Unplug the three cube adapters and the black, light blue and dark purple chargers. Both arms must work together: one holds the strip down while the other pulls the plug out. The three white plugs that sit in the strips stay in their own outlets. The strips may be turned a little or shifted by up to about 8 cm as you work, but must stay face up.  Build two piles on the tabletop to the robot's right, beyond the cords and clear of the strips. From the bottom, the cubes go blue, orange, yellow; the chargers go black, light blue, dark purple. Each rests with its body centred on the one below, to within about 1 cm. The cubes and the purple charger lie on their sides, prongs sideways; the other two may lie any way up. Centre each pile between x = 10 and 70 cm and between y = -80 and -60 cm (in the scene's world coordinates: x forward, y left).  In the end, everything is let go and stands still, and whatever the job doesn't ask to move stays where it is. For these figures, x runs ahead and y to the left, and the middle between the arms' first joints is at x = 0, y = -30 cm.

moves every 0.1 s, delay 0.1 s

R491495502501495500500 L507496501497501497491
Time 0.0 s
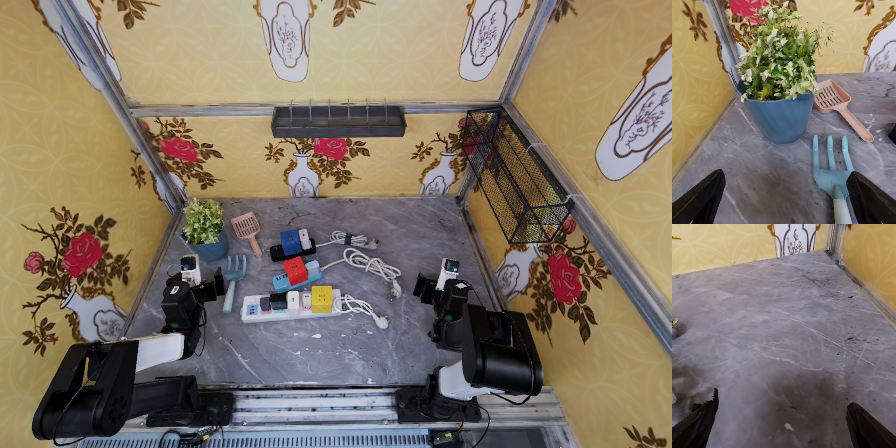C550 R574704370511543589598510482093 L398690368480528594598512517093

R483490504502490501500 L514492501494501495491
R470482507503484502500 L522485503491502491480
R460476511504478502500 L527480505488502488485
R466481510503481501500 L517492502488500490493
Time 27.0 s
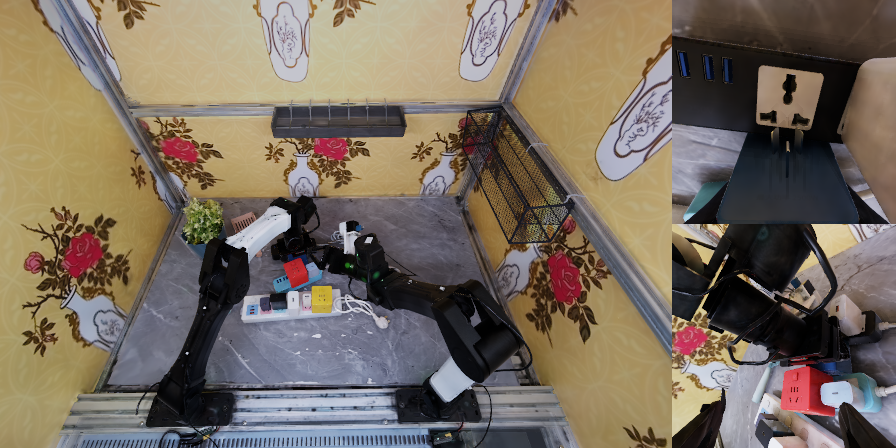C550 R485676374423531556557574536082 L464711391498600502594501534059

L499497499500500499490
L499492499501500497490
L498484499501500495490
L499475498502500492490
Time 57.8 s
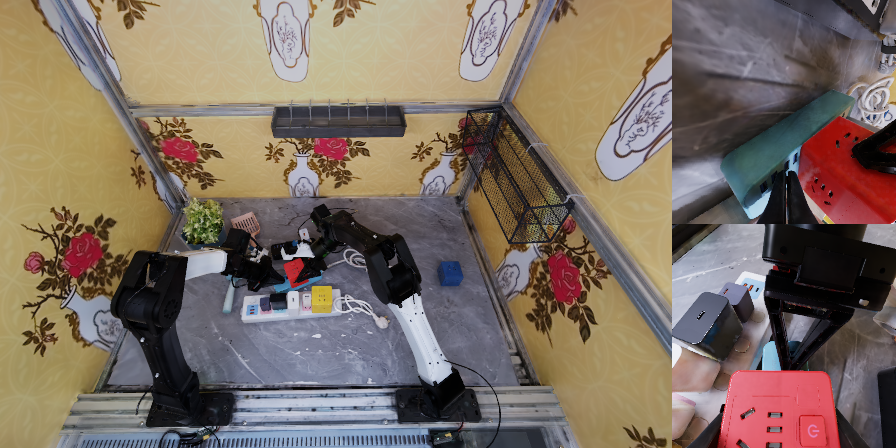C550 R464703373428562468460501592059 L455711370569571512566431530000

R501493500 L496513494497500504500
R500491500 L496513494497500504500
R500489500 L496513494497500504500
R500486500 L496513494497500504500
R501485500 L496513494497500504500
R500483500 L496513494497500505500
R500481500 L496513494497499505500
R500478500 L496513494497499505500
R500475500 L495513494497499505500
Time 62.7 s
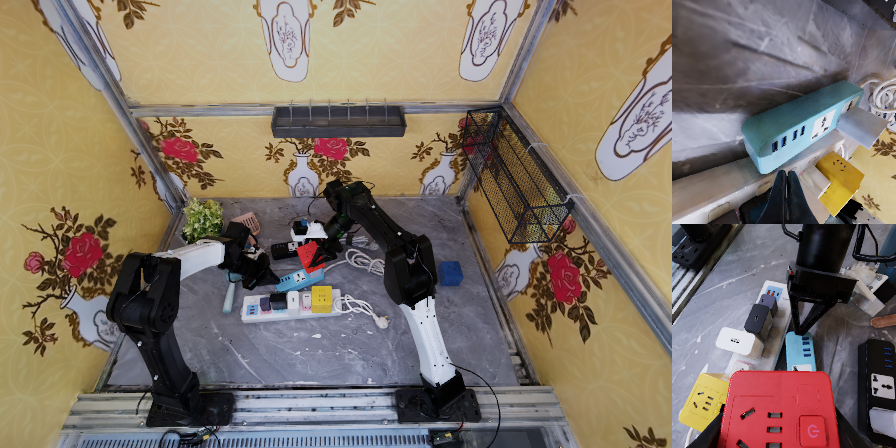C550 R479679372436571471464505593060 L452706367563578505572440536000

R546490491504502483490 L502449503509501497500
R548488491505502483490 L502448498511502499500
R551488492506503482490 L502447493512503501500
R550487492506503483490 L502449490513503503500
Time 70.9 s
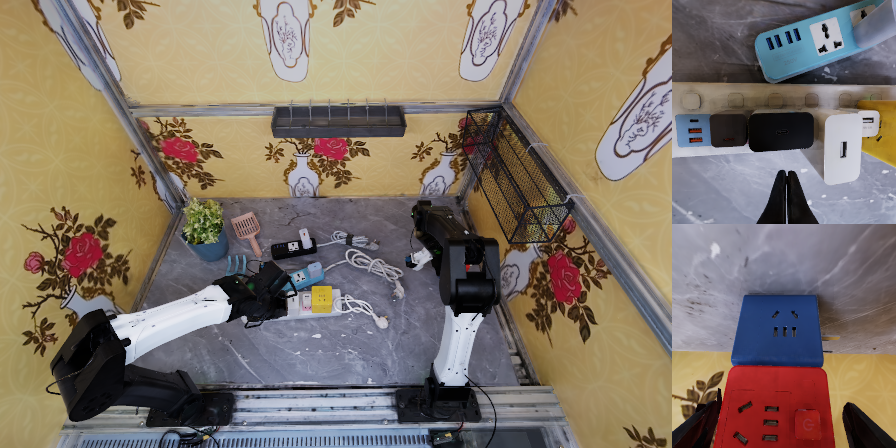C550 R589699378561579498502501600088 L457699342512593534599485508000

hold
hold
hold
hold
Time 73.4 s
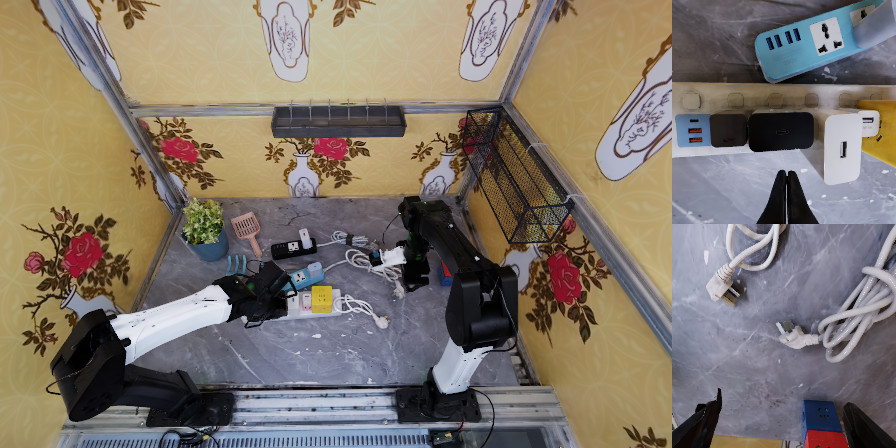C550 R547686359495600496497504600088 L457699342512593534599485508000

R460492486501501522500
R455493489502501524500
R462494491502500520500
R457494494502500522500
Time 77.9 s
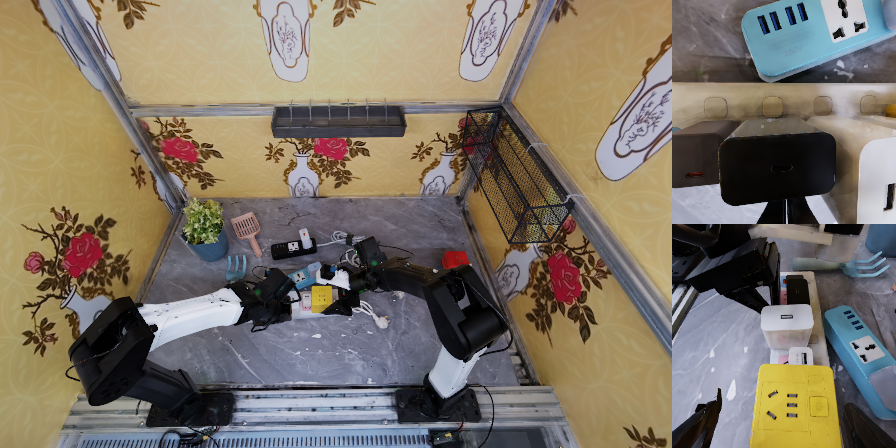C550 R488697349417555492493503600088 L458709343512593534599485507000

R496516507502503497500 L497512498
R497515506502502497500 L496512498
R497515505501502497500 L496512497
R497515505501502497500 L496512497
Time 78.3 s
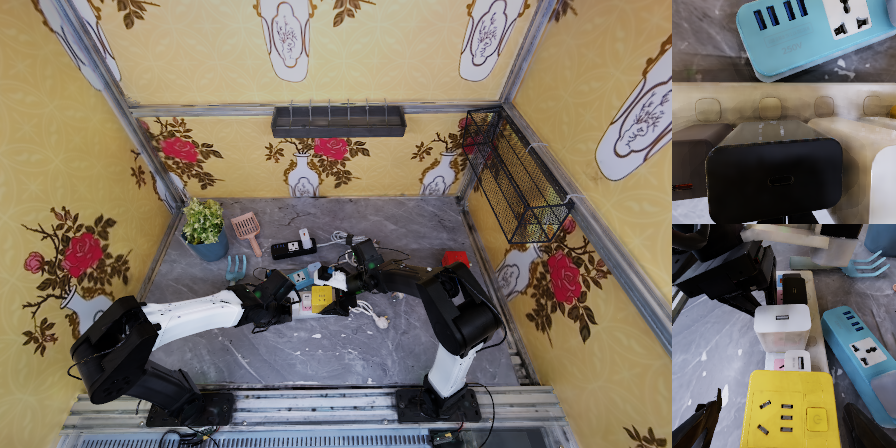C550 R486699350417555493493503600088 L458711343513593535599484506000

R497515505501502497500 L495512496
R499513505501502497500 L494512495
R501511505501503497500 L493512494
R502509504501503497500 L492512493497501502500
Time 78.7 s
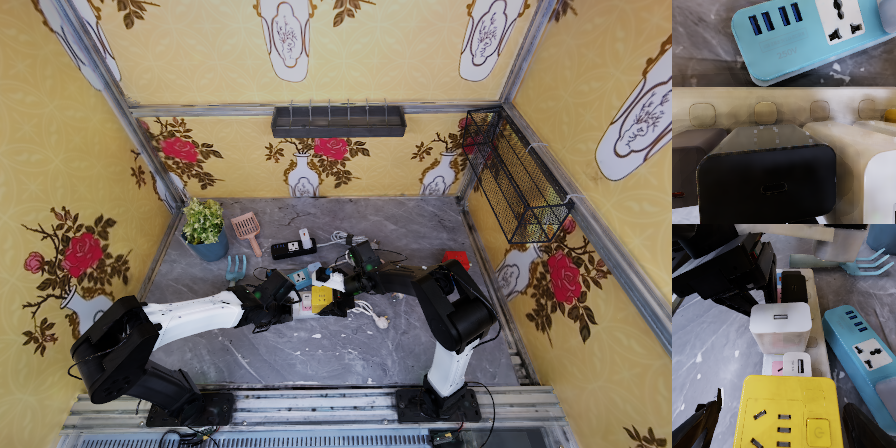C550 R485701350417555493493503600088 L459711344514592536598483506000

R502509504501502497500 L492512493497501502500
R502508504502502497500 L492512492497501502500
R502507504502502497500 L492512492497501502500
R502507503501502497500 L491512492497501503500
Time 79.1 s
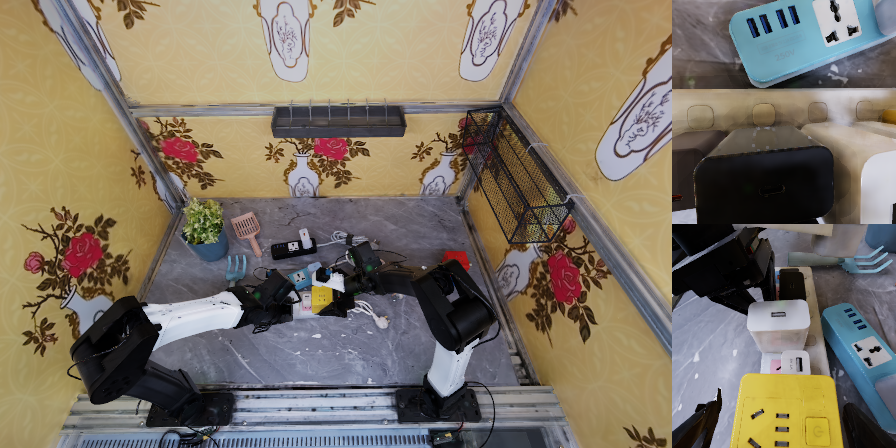C550 R485702350417556494494502600088 L459711344515592537598482506000

R501505502 L491512492496501503500
R501504501 L491512492496500503500
L491512492496500503500
L491512492496500503500
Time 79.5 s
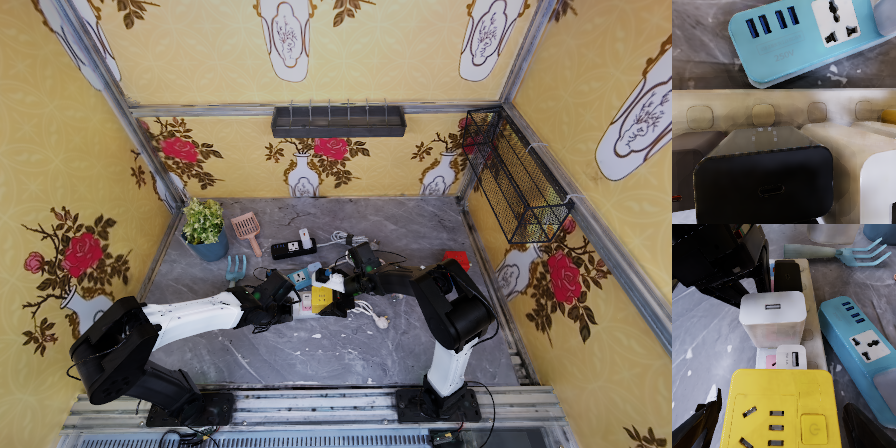C550 R485703351418558495496502600088 L459711344515592537598482505000

L491512492496500503500
L491512492496500503500
R500499499500499500460 L491512492496500503500
R500499499500499500460 L491512492496500503500
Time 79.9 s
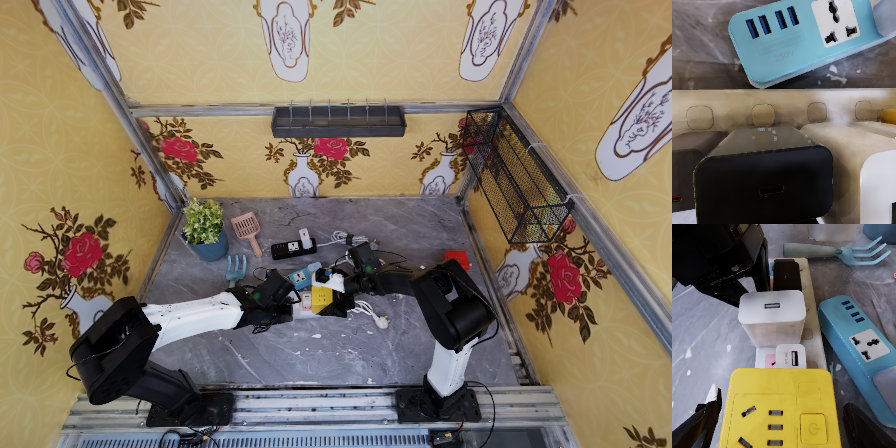C550 R485703351418558496496502600079 L459711344515591538598481505000

R500499499500499500460 L491512492496500503500
R500500499500500500460 L491512492496500503500
R500500499500500500460 L491512492496500503500
R500500499500500500460 L491512492496500503500
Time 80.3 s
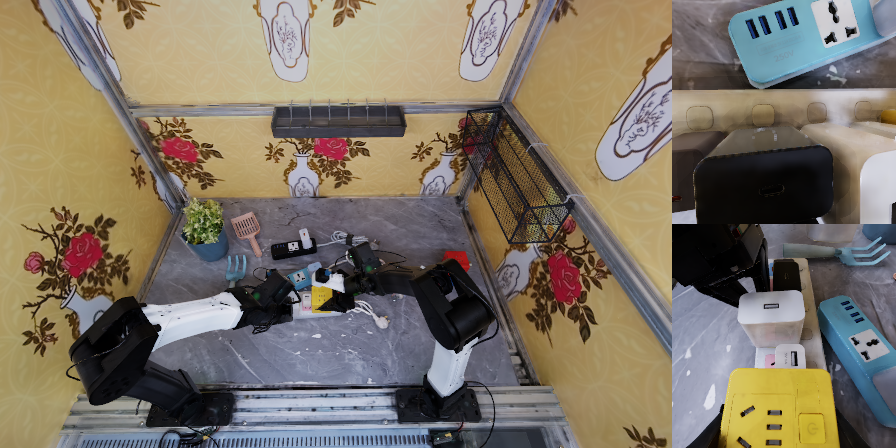C550 R485703351418558496496501600060 L459711344515591538598481505000

R500496499 L491512492496500503500
R500493499 L491512491495500504500
R500490499 L491512492495500504500
R500488499 L491512492495500504500
R500486499 L491512492496500504500
R500484500 L491512492495500504500
R500482500 L491512492495500504500
R500480500 L491512492495500504500
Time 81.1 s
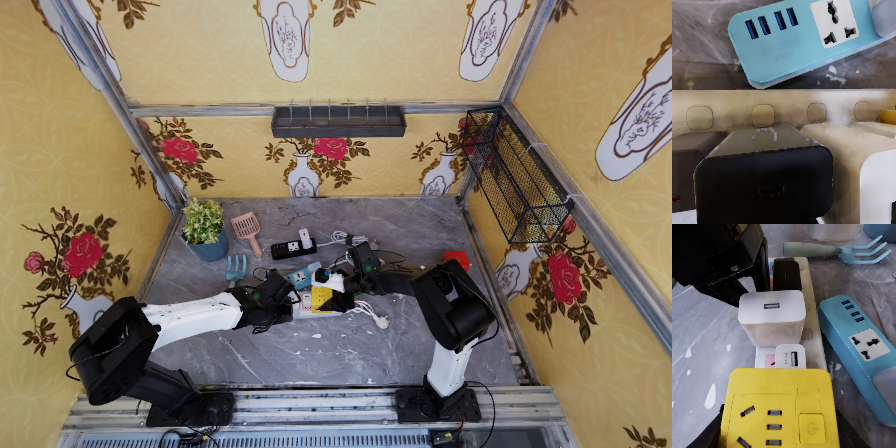C550 R485703351419559496496502600060 L459711344516591538598481505000

R499477500 L491512491496500504500
R499474501 L490512492496500504500
R498469501 L490511492496500504500
R498464501501499503490 L490511492496500504500
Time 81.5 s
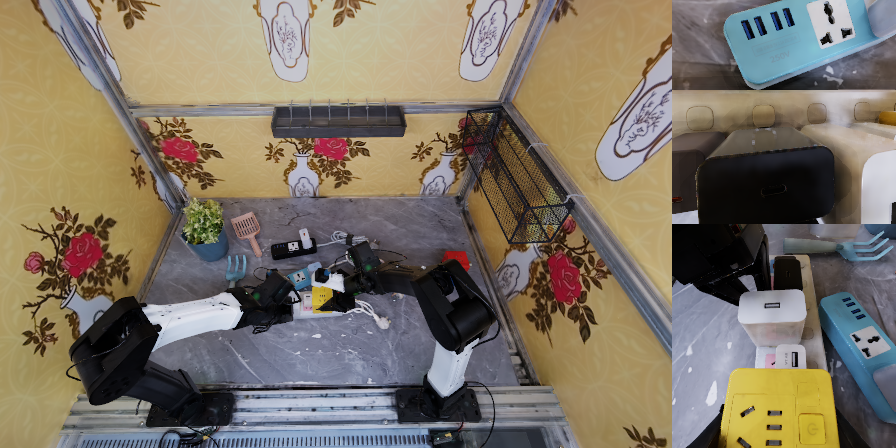C550 R486703351420560496496502600060 L460711344517591538598480505000

R497465501501499504490 L490511492496500504500
R496465501501499506490 L489511492496500505500
R494466501501499507490 L488511492496499506500
R494466502502499507490 L487512492496499506500
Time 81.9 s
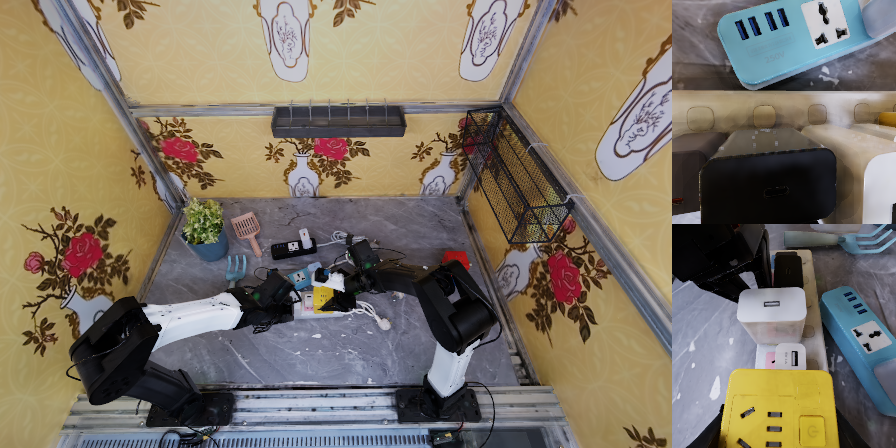C550 R487703351422563495496503600060 L461711345518591538598479504000

R494466502502499507490 L487512492496499506500
R494466502502499507490 L487511492496499506500
R494467501502499508490 L487512491495499506500
R493471501502498508490 L485513490495499507500
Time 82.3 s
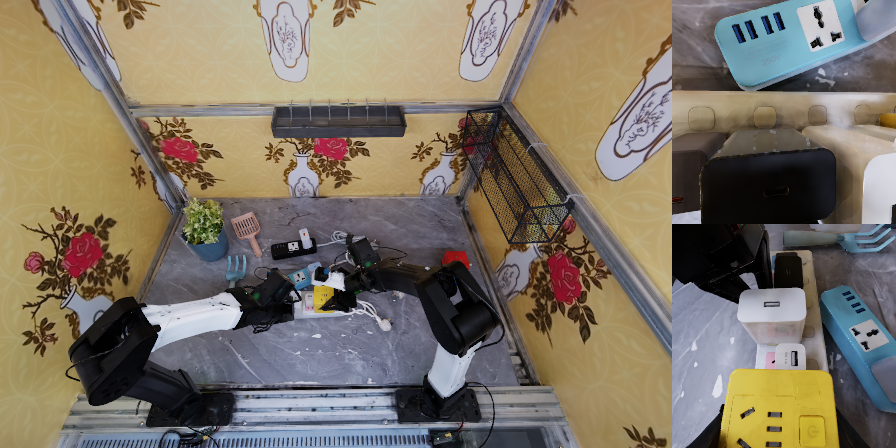C550 R487702351423564496497504600060 L461710345520590539597477504000

R491474502502498509490 L484515490495499507500
R490478502502497509490 L482516489494499508500
R490488502503496507490 L485512490495499507500
R496509502 L486511490495499507500
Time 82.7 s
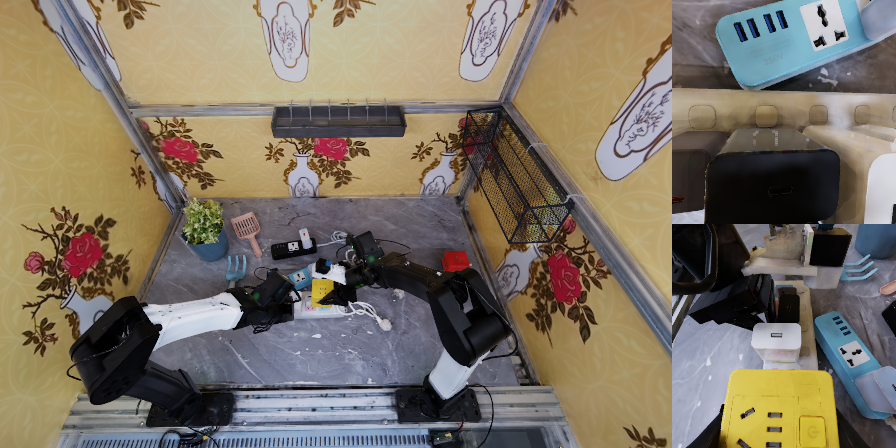C550 R485690351417556495495502600060 L461711345519590538597478504000

R504529500498502494490 L486511490495499507500
R507533500497503491490 L486511490495499507500
R508530500497503491490 L486511490495499507500
R507521501499503493490 L486511490495499507500
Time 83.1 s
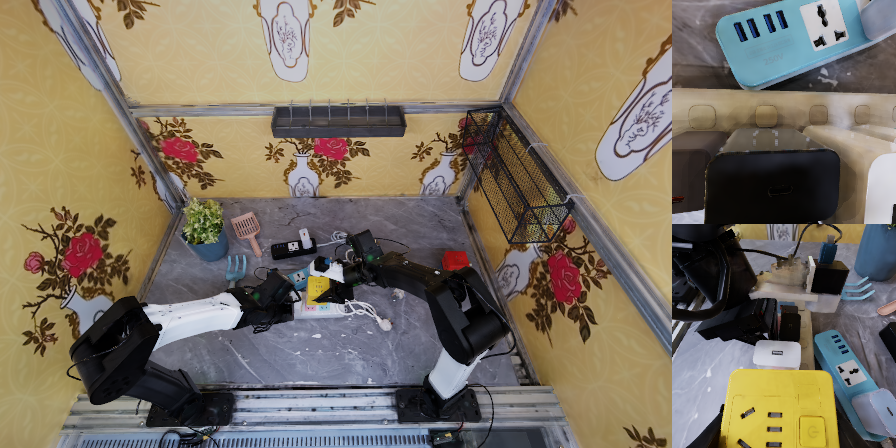C550 R483690351415553493493502600060 L461711345519590538597478504000

R506512502501503495490 L486511490495499507500
R505507501501502496490 L486511490495499507500
R503502502 L486511490495499507500
R501499502 L486511490495499507500
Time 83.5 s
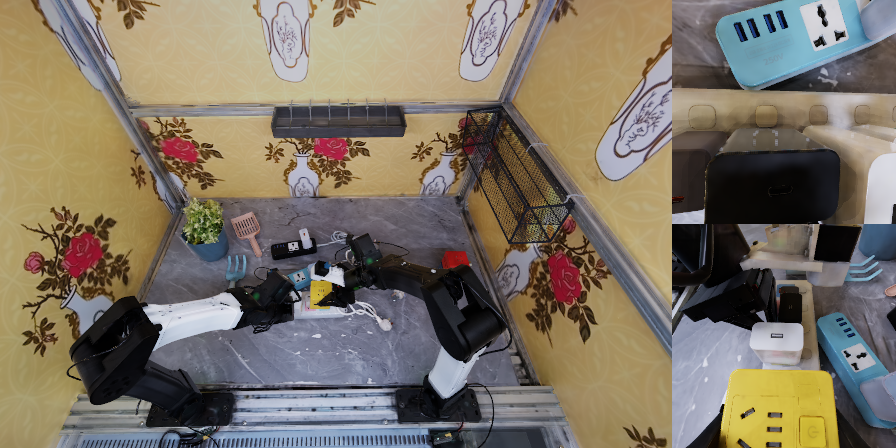C550 R485695351418557495495502600060 L461711345519590538597478504000

R500498501 L486511490495499507500
R500497500 L486511490495499507500
R500497500 L486511490495499507500
R499497500 L486511490495499507500
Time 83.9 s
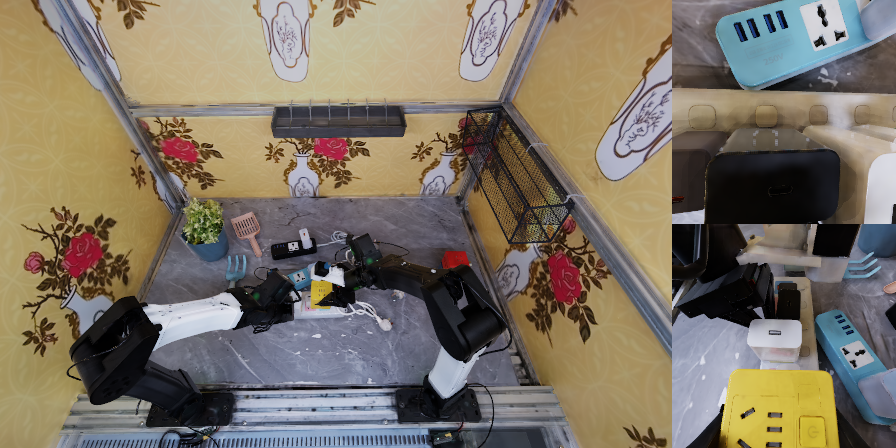C550 R485695351419558495496502600060 L461711345519590538597478504000

R499497501 L486511490495499507500
R499497501 L486511490495499507500
R499496501 L486511490495499507500
R499496501 L486511490495499507500
R506491503501500498490 L487505490495499507500
R514486505501500495490 L488499491495499507500
R527483508501500489490 L489492491495499507500
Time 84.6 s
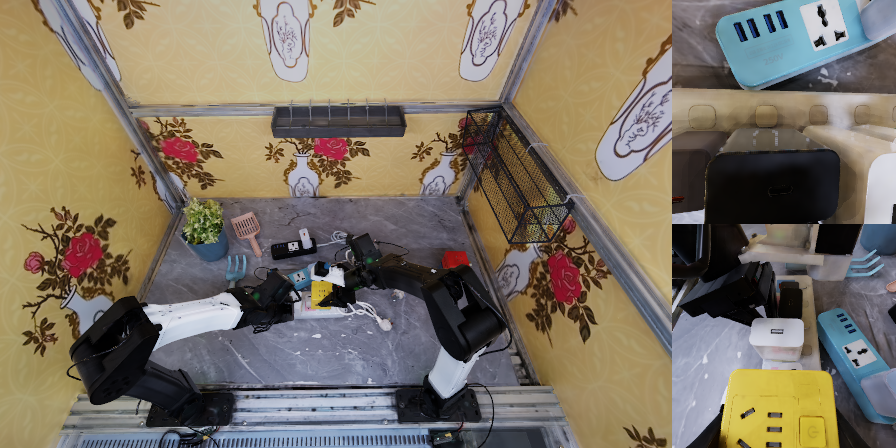C550 R486695351420559494495503600060 L461711345519591538597478504000

R539484510501501484490 L491484492496499506500
R537490505500501484490 L494482495498499504500
R541497500498500481490 L500474500
R546501497497499479490 L507464507504500498500
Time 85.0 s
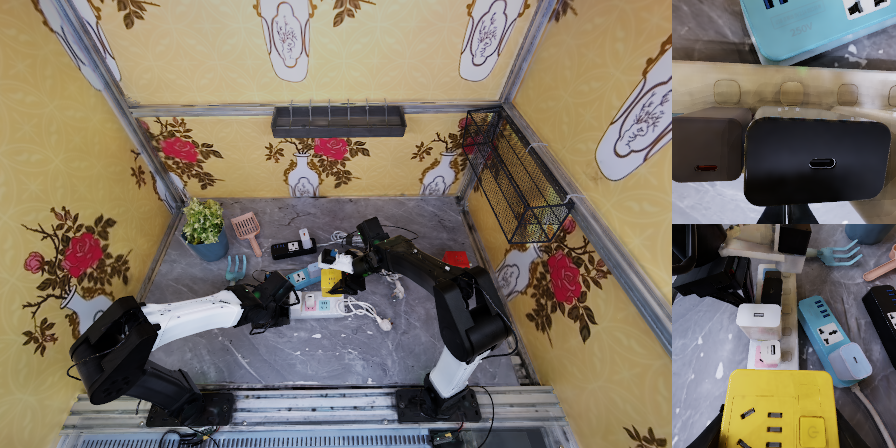C550 R494688357426568498497500600060 L456712340511595530599487506000

R544500498497499480490 L511460510506500497500
R548500501497500478490 L510460510507502496514
R550502500496500477490 L507461509508505496507
R546504499496500478490 L505464508508506496500
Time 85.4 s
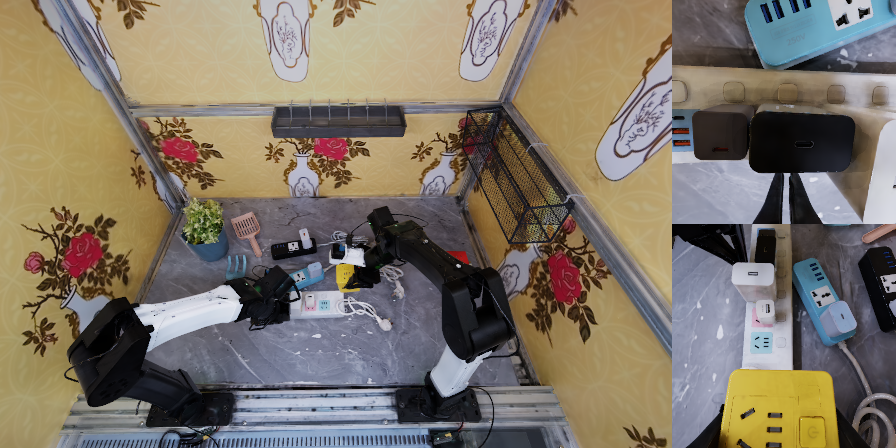C550 R506685359439579500498498600060 L457707341510595529599488505006

R548506499494499477490 L505465507509511495504
R550508498493500476490 L504466507509514494508
R547507498493500477490 L503469507509515493500
R550505498494500477490 L501472505509518494509
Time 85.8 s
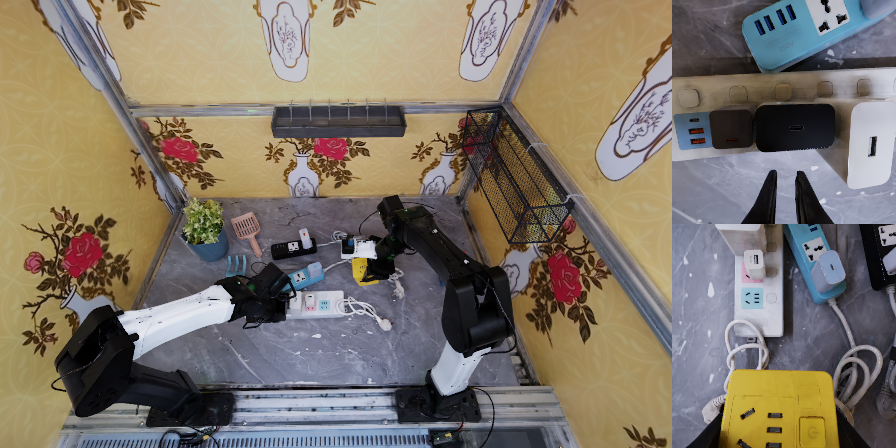C550 R518683363455589502498497600060 L456702341513594530599488496013

R551504498494500476490 L500476502509521495509
R548504499494500478490 L501478502509520495505
R550504499493500477490 L501477502510521494510
R552503499493500476490 L501476502510522494510
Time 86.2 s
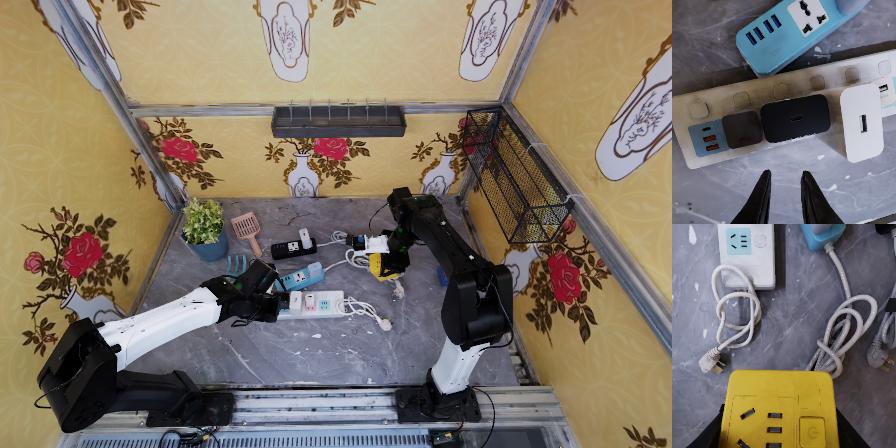C550 R531681366473596503499497600060 L453700340519593530597487479024

R549503498493500477490 L502476503510521494505
R550502498493500476490 L503475503511522494510
R552501498493500476490 L502476501510523494510
R549501499493500477490 L501477500510522494505
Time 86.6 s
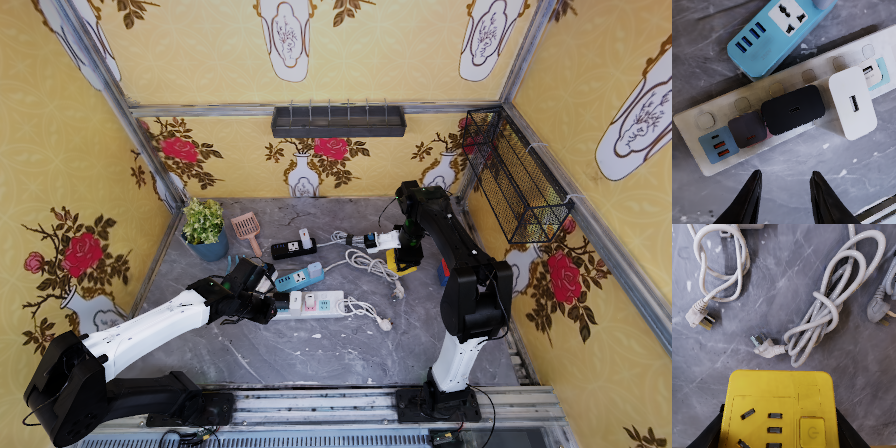C550 R544679369492600503500497600060 L450698340527592529591486462038

R551501499493500477490 L501477500510523494509
R553500499493500476490 L501477500510524494509
R549500499493500477490 L502478500510522494505
R551498500493501476490 L503479501510523494506
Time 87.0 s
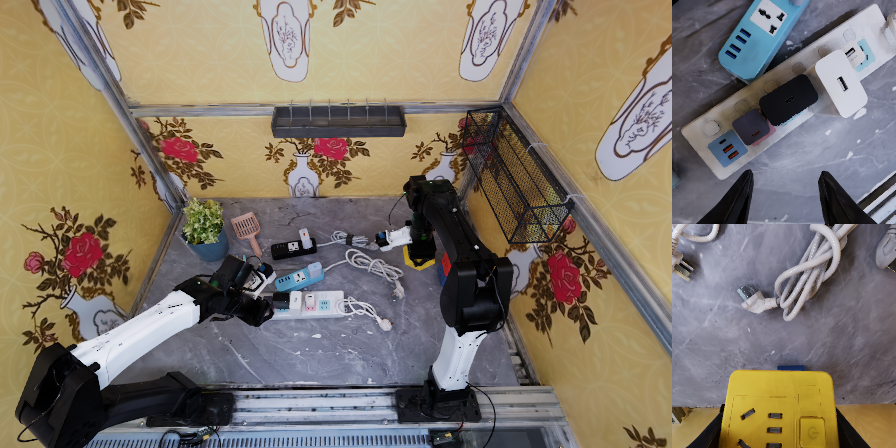C550 R557678373510599503501496600060 L448696339534590526582485445049

R553497500493501475490 L505479502511524494505
R550498500493500476490 L505480504510522494500
R552498499493500476490 L507482507511523494500
R553497500493500475490 L509483511511524494500
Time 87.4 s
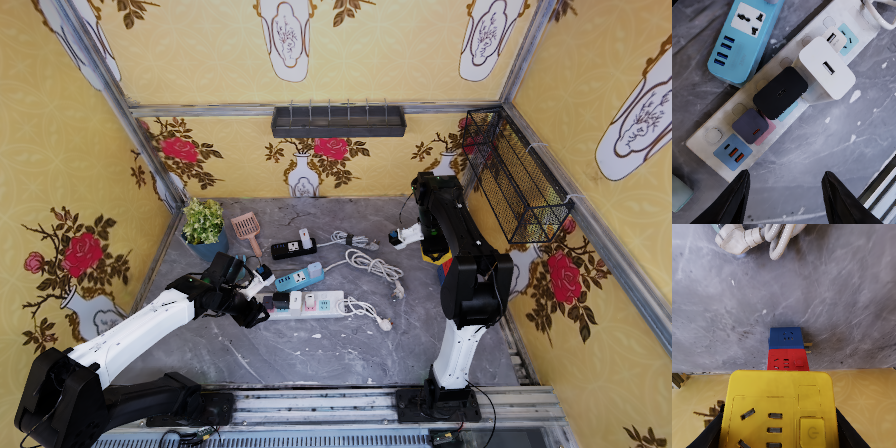C550 R569676376529596503502496600060 L446695339540589522570486430054

R548497501493500477490 L510483513511522494500
R545502502494500478490 L512482517512524493500
R540507502495500480490 L513480519513525492500
R533509501495500483490 L512480518512522492500
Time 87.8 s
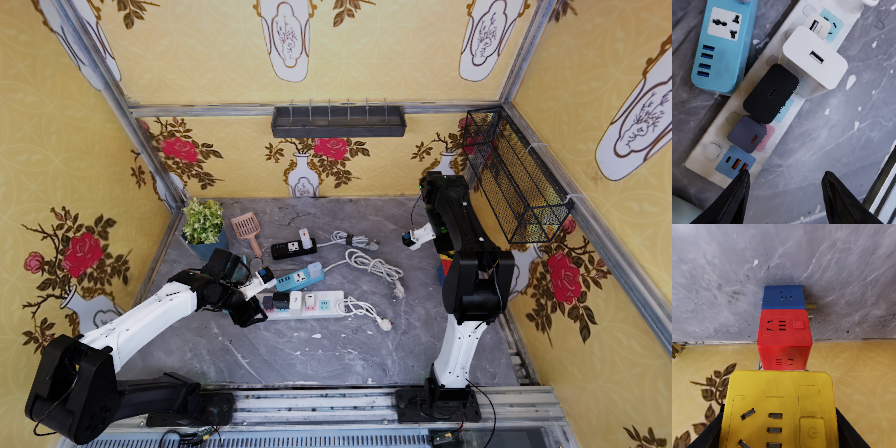C550 R581675377544590502502497600060 L445697340545588515555486418054

R524516498494500487490 L512480517513522493500
R518519497493500490490 L512480516513522493500
R515521495493500492490 L512481516512521493500
R513517495494500493490 L511482516511521493500
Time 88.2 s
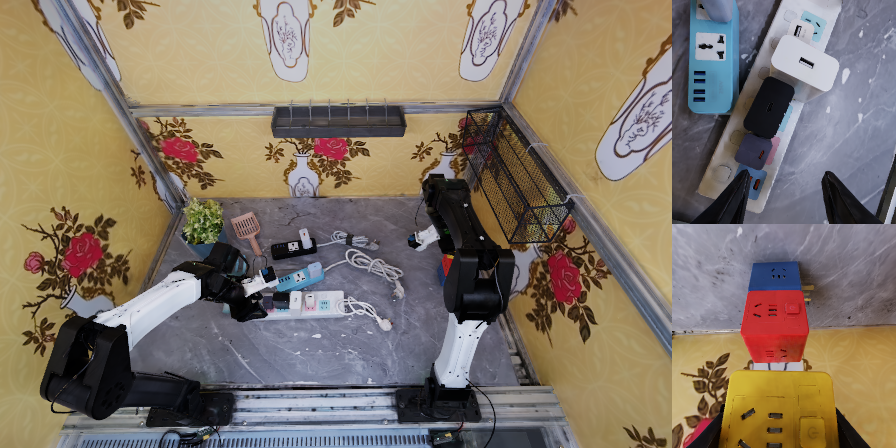C550 R586677379551586502502496600060 L446698343549586510538488408054

R511512494494500493490 L510482516511520493500
R510508494494500493490 L510482516511520493500
R510507493494500494490 L510481513510516493500
R510507492493500494490 L510482512510515493500
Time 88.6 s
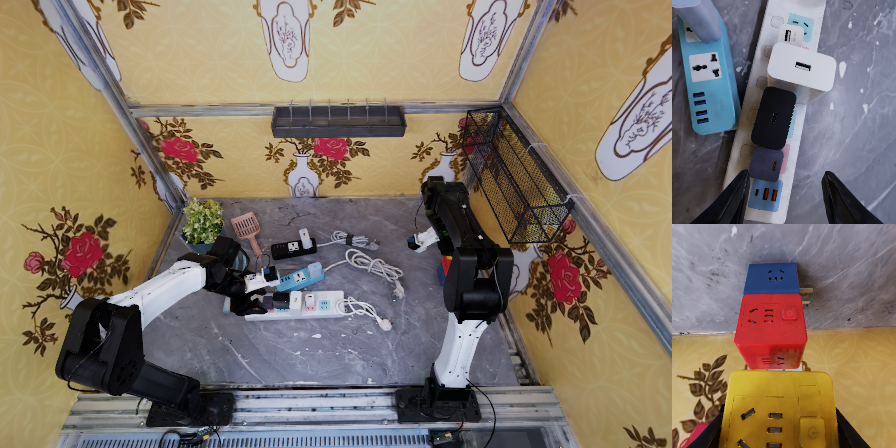C550 R586679380552585503502495600060 L447699346552585504522492403054

R510508491493500494490 L509482512509516493500
R508507492494500495490 L508482512508513494500
R506505494495500497490 L508482511507509494500
R504502497497500498490 L508481507507505494500
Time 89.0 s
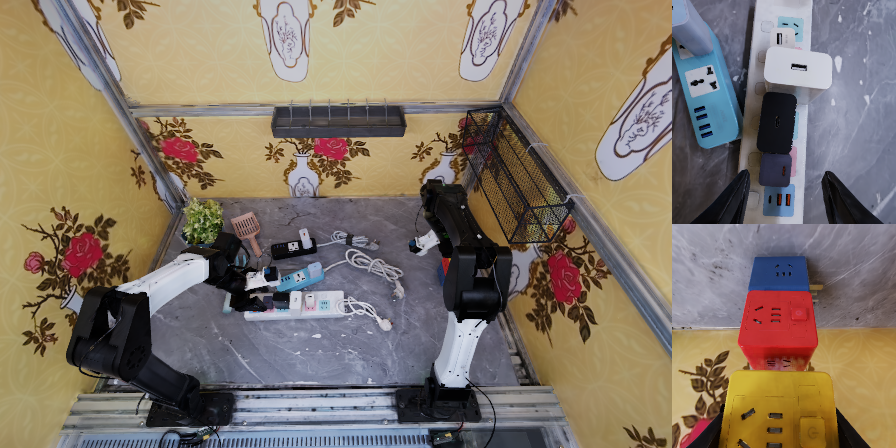C550 R588680378555583500501499600060 L447699348554584500509494401054

R502500498 L508481507506503494500
R500499498 L508481507505502494500
R499499498 L508481507505501494500
L507483507505501495500
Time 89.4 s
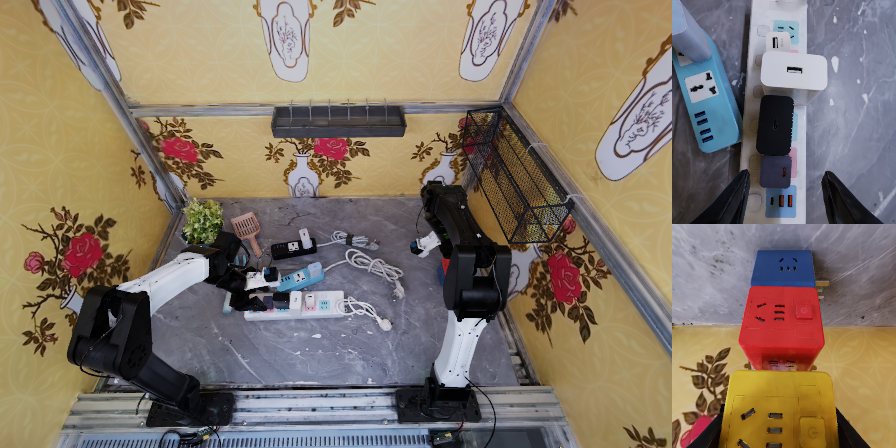C550 R589681378557582498502501600060 L447698349555583500506496400054

L505487505504501497500
L503490503503500498500
L501493502
L500497500
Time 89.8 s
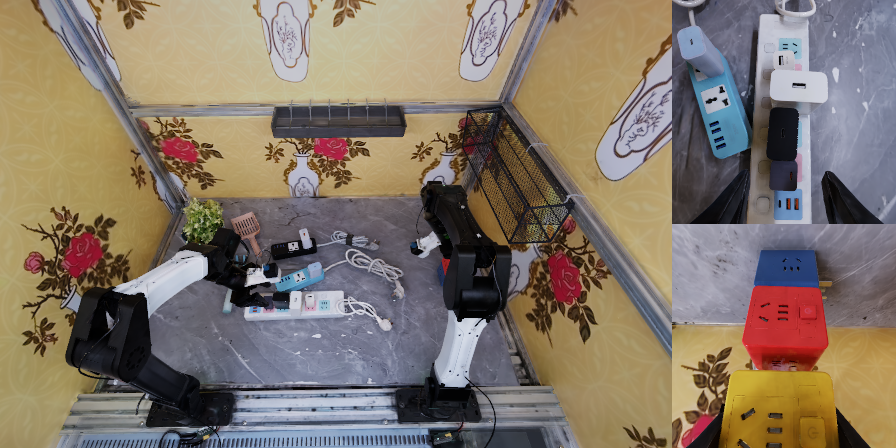C550 R589681377557582498501502600060 L449695350558581502506499400054

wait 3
R500503502
R500505503
R500506503
R499509504
R499512504
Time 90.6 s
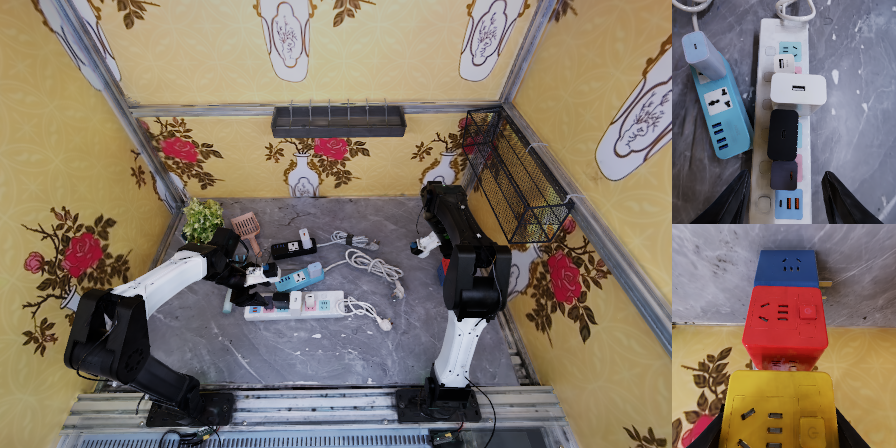C550 R589681377557582498501501600060 L449694350558581503506499400054

R499512503
R500512503
R500511503
R500509503
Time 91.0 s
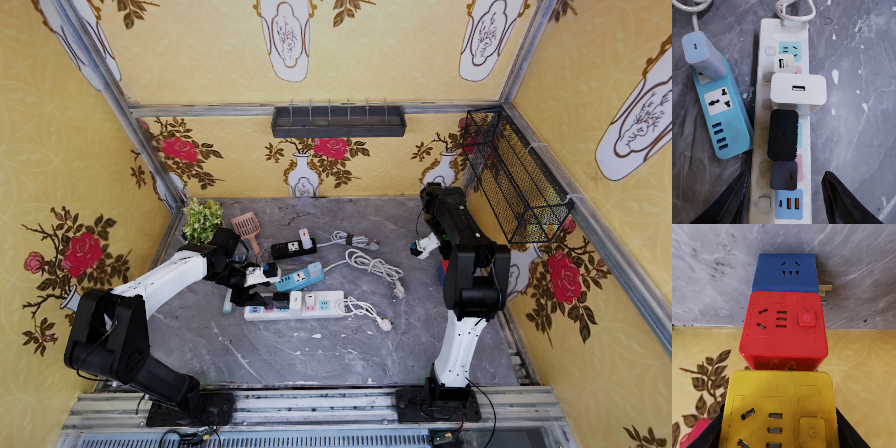C550 R589682378557582498501502600060 L449694350558581503506499400054

R499508503
R499508502500500501529
R499508502500500501529
R499508502500501501525
